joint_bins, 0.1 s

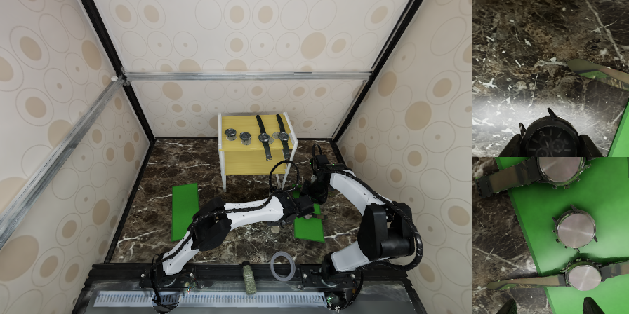R joints 6 88 62 -56 -4 28, 289 -268 96, 11 9 -99, -39 -91 -12, 50. L joints -71 128 109 -63 -18 -76, 208 -120 80, 32 -2 -95, 12 -99 6, 43. Camera -119 53 876, 64 0 -77, 0 -100 1

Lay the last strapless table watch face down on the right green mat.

132 115 118 136 121 126 134 133 117 116 134 138 126 104
